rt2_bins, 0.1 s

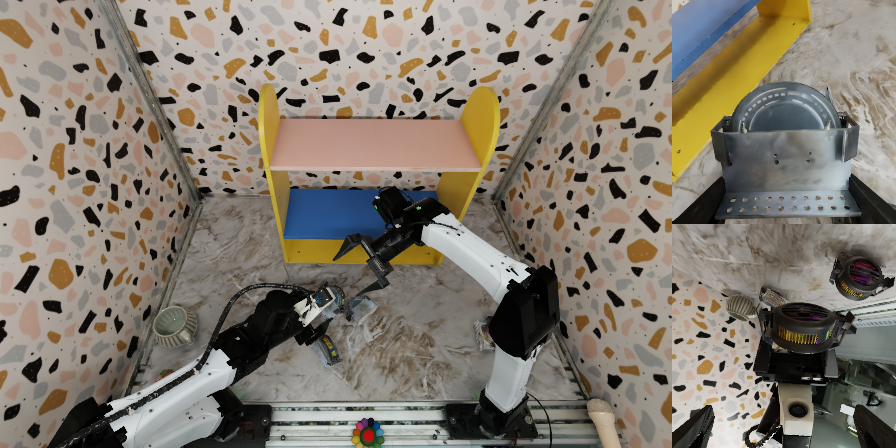R 266 24 235, -28 75 -60, -78 -54 -31, 95. L 227 94 146, 60 -61 -51, -79 -57 -25, 75. Camera -116 65 880, 64 -1 -77, -1 -100 1

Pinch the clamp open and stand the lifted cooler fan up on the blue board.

0 128 128 128 128 128 128 0 128 128 128 127 128 128 72
